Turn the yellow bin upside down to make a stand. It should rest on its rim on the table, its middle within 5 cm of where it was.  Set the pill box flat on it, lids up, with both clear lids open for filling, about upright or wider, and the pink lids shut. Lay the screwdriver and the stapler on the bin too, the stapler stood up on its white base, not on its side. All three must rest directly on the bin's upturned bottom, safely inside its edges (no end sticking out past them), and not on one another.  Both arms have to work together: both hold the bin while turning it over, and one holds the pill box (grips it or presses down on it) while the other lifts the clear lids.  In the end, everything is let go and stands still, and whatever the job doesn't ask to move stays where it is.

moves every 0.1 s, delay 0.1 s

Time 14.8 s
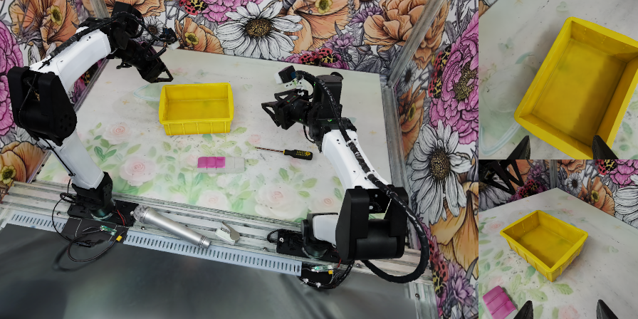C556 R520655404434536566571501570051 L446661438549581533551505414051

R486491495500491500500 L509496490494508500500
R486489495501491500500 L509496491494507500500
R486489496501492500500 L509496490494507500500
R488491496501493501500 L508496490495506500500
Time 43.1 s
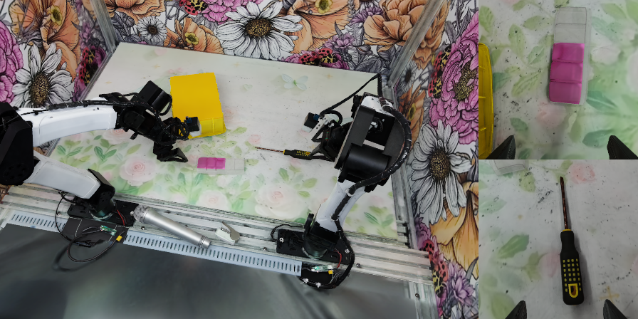C556 R557693391443580520529497596061 L462690387555583506505504400076

R494493507501501516500 L507499497494505498500
R493492508502502515500 L506499497495504498500
R490492509502502515500 L505498497496503498500
R488491510503502514500 L505497497497503498500
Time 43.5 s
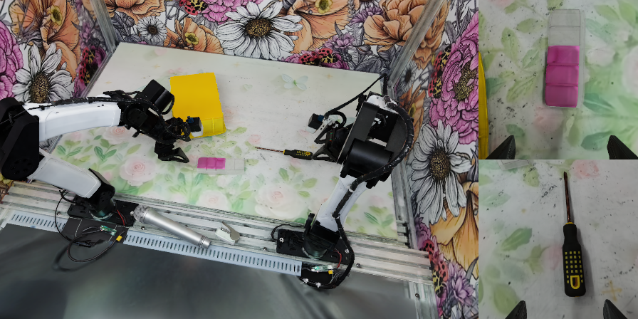C556 R559693390442579517527499596061 L463691387556583502501502400076

R488492511503503514500 L504498498497502499500
R488492511503504514500 L504498498497501499500
R488492512502504514500 L503498499
R489491511503504513500 L501499499
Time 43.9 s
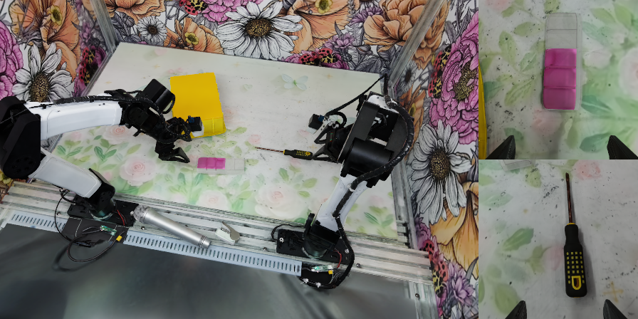C556 R559694390441579517526499596061 L464690387557583500500500400076

R490490510503503512500
R491490508503503510500
R492492506503502508500
R494494504502502506500
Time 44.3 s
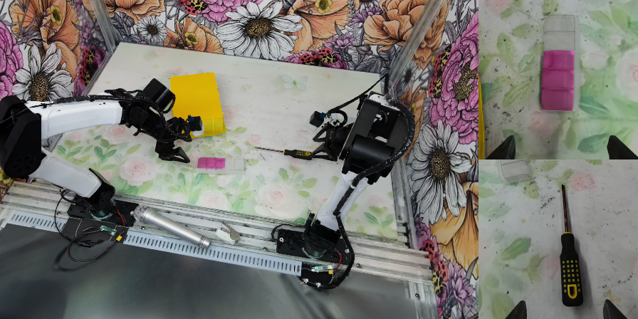C556 R558693392436575518528501596061 L464690386557582499499499400076

R496496502501501504500
R498498501
hold
hold
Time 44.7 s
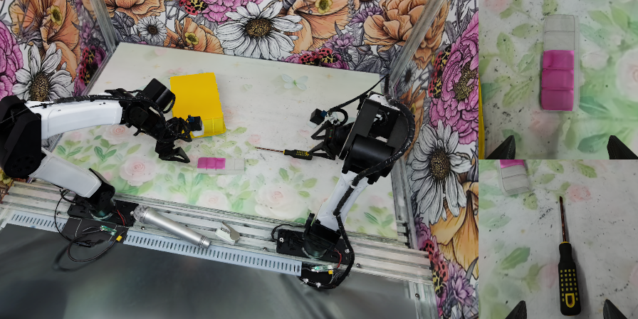C556 R556691393432571520529500596061 L464690386557582498499499400076

hold
hold
R496509502 L506510500
R491518505500498499500 L512519500500501500500
R485529508500496499500 L519531500
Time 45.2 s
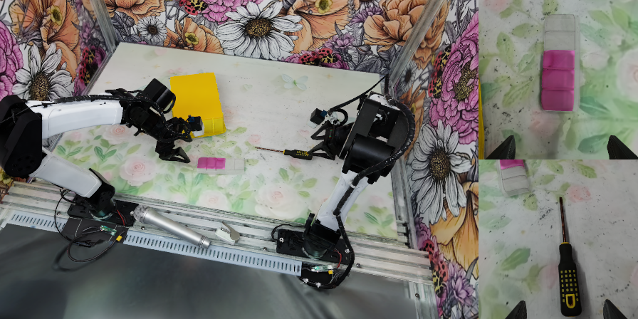C556 R556692393432571520530501595061 L465691387557582498499498400076

R480537509500494499500 L522540499501502500500
R485530508501495499500 L516531500
R488526509503496498500 L516525504503500499500
R489524510504497498500 L516522506505499498500
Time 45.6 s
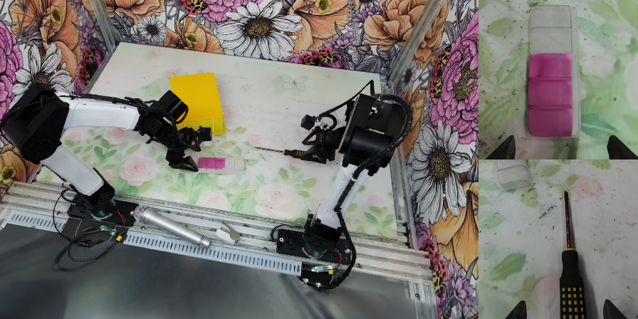C556 R551701394431571515525504597061 L470701385556583494496495400076

R487524508503497499500 L514524503504499499500
R487522506502498499500 L510523501503499500500
R492517505503499499500 L506517502503498500500
R494513504503499499500 L504513503503498500500
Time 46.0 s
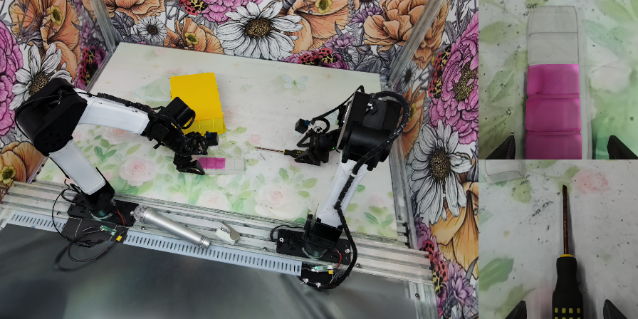C556 R548707396431571514523503597061 L475707386557582494495496400076

R495512503 L500514502503498500500
R495512501 L499515500
R495510500 L497513499
R495507499 L497510499
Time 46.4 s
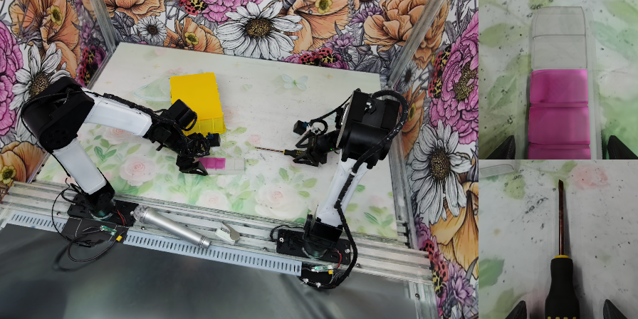C556 R548709397431571515524502597061 L476709387558581496496498400076

R495505499502499500460 L497507499502499502460
R495505499501499500460 L496508498501499502460
R495504499501499500460 L496508498501499502460
R496504499501499499476 L496508498501499502460
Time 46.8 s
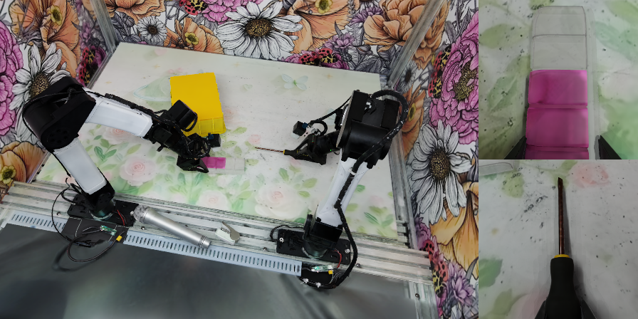C556 R548710397431571515524502597025 L476709387559581496496498400054

R496504499501499499476 L496508498501500503460
R496503499501498499477 L494508497500500503460
R498492498 L493504497500500504490
R498480498 L493501497499500504490
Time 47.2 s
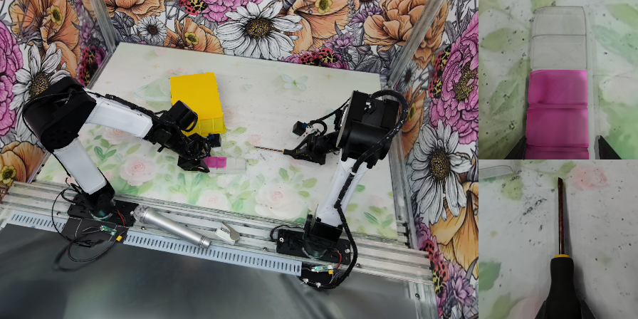C556 R547710397431570516524501597025 L477709387560580497496499400054

R500465498 L493498497499500504490
R503451499 L493494497499500504490
R505442502502500498490 L494491498499500503490
R501442501501502498490 L495487498
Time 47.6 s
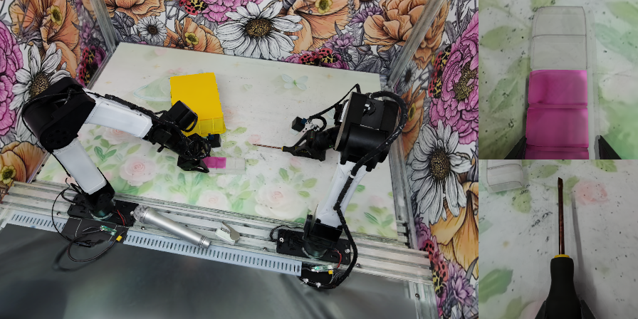C556 R546703398431570515522501597025 L476709387559581497497499400054

R496445499499504499490 L497483499
R493446498498505500490 L498480500
R495457499498505500490 L500480501
R488461505498510500490 L503476503
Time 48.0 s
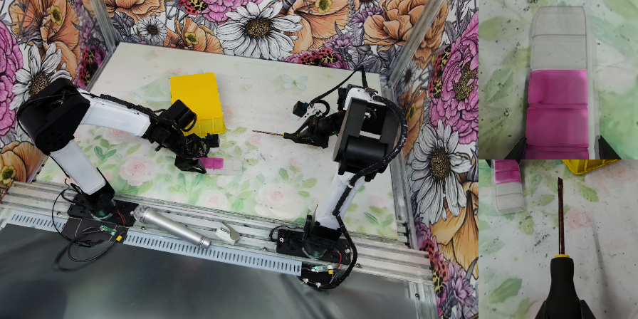C556 R544688399432571518524499597025 L474708386555583496497497400055

R480465510498514500490 L505472504502500498490
R474464515499517500490 L506468505503501497490
R473469522501521499490 L506464504503501496490
R473477527501526499490 L505462503502501496490
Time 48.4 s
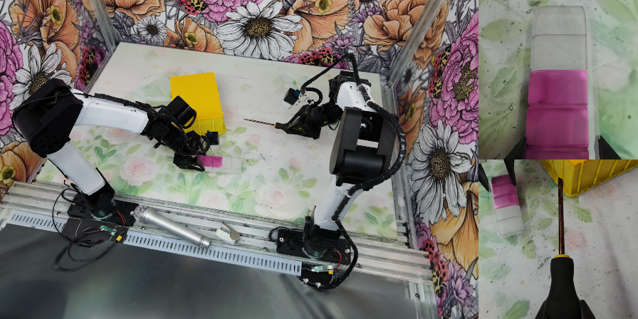C556 R536679401433571522532502595025 L474704386554584496498497400055

R479484526501524499490 L504465502502501496490
R479486532502526499490 L502465500501501497490
R480485537504528499490 L499465498501501497490
R483486535506526498490 L498467499501500497490
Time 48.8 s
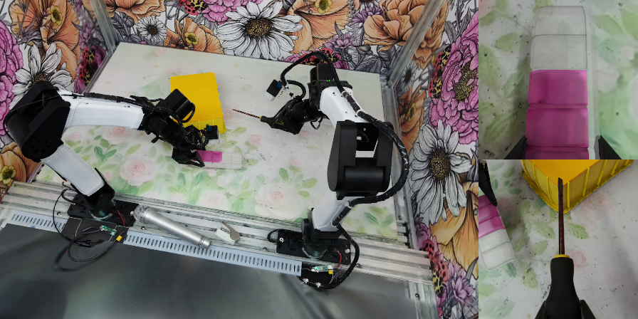C556 R525678405438573529549506587025 L474698386554584496498497400054

R480483536507527499490 L496466498502500497490
R480481540508529499490 L494466496501500497490
R483479538509526499490 L494469496501500497490
R481480540510527499490 L492469495501500496490
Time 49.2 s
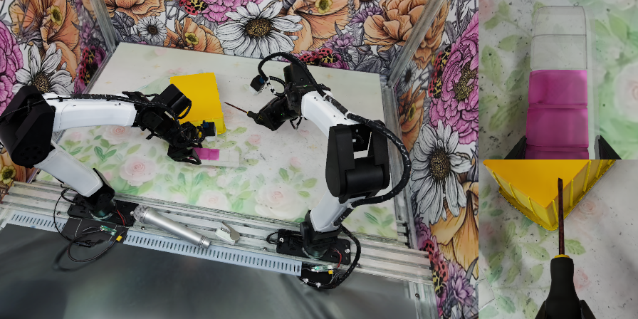C556 R515680409446576537563507577025 L472693384554584496498497400054

R481482544509529499490 L490470494501500496490
R484481543509527500490 L491472495501500496490
R480477546511527500490 L490473495501500496490
R479472548512529501490 L489474494501500497490
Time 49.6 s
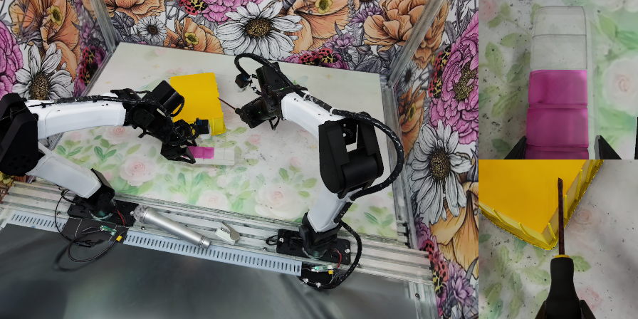C556 R504682414458578546578505563025 L468688382554584497499497400054

R481471546513526501490 L491475494501500496490
R477474545512526502490 L492476494502501496490
R478477545512526502490 L493477495502501496490
R476478547511527501490 L492478495501500496490
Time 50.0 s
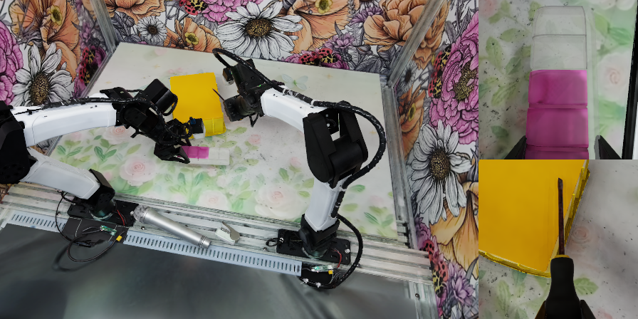C556 R494682421469578554588502547025 L464685379554584498499497400054

R475482543511524501490 L493478496501500496490
R480485539510521501490 L494479496501501496490
R486487534509518501490 L496480497501501496490
R491487531509516501490 L498481497502501496490
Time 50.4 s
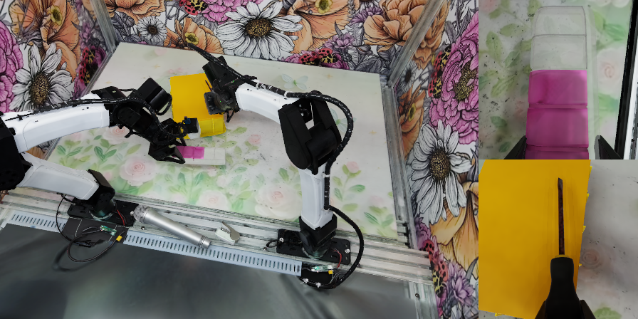C556 R483684429479577560594501533025 L461683378554584498501497400054

R495484528509513501490 L500480498502501495490
R496482525509511501490 L501480499502501495490
R497481524509510501490 L501481499502501495490
R497481523509509501490 L501481500502501495490
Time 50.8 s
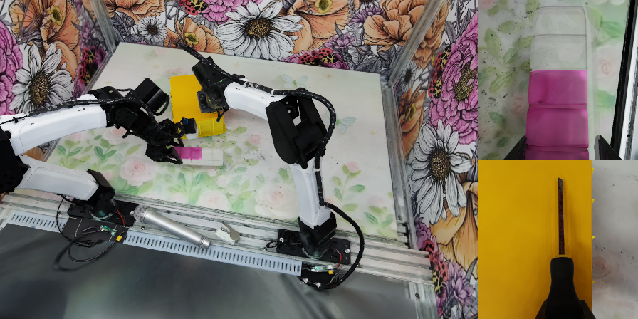C556 R479686433484577561597500525025 L460682377553585498501497400054

R497482521509508501490 L502480500502501495490
R498483521508507501490 L502481500502501495490
R498482521508507501490 L502481500503501495490
R497482522509507501490 L502481500503501495490
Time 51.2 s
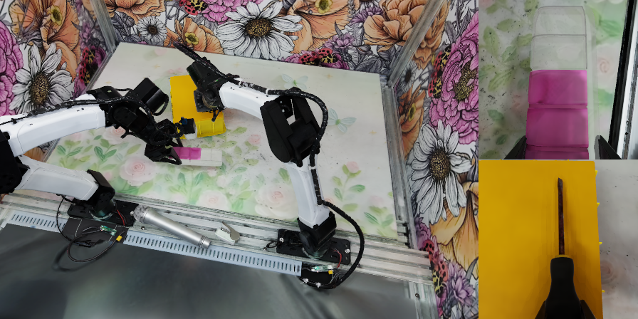C556 R476688435486577562597500523025 L460682377553585497501496400054

R499481520509507500490 L502481501503501495490
R501480517509506500490 L502482501502501495490
R503480516508505500490 L503483502502501495490
R505480516508505501490 L503482502503501495490
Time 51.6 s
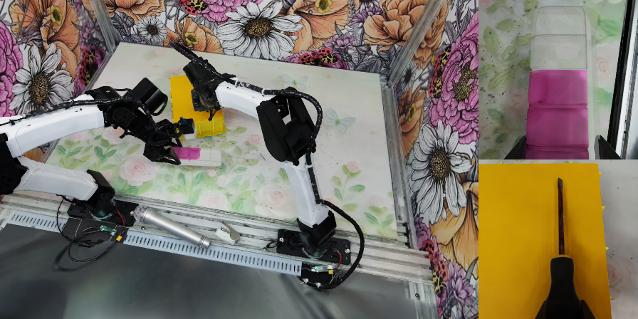C556 R475688436487577562598500521025 L459681376553585497501496400054

R505480517508505501490 L504482502503501495490
R505480517508505501490 L504484501502501495490
R504481515507504501490 L502491500501501497490
R503486511506503501490 L501497498
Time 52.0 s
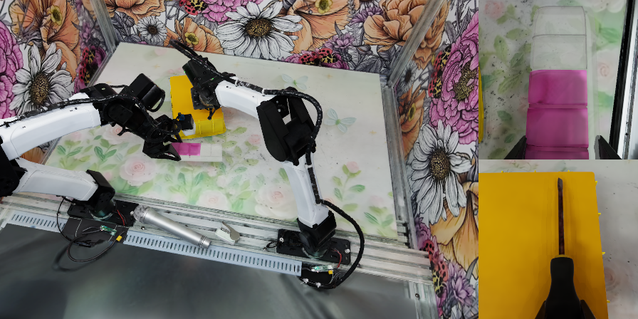C556 R475686437488575565598499520025 L460677377556583500501500400054

R502493507504502500490 L501500497
R501496505 L501500498
R501497503
R500498502
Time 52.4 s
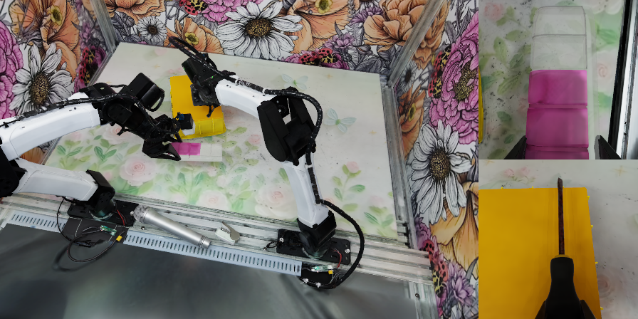C556 R475683439489573568598498517025 L460677377556583499500499400054

hold
hold
hold
hold
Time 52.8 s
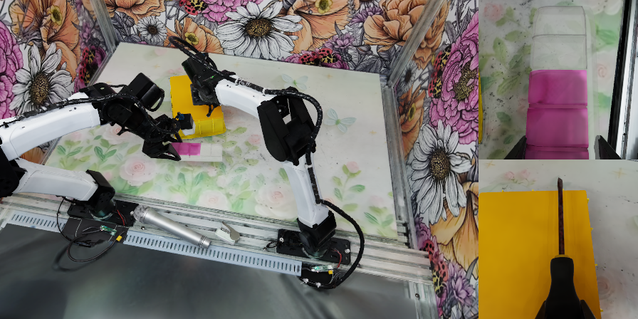C556 R475683439489572568598499517025 L460677377556583499500499400054

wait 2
R505506500
R510511500500498500490
R511516499
R509518496498497500490
R502511496499496501490
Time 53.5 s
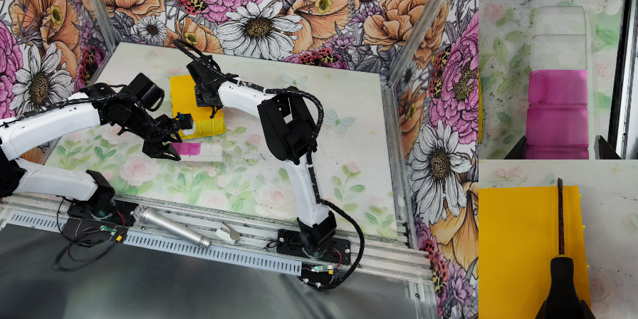C556 R478687441490572568599498516025 L460677377556583499500499400054

R497508496501496502490
R497510495500496501490
R498513494500497500490
R498509495
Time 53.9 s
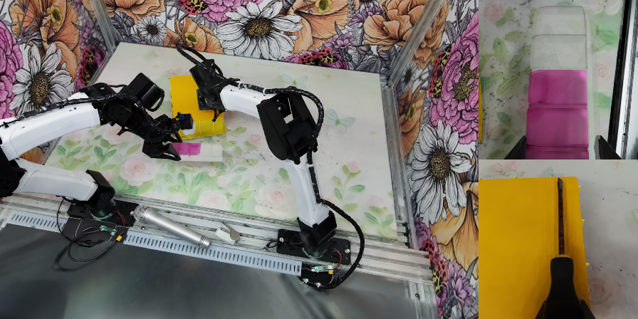C556 R479690441489572569599499517025 L460677377556583499500499400054

R498507495
R498506495499497499490
R499506494498497499490
R499507493498497499524
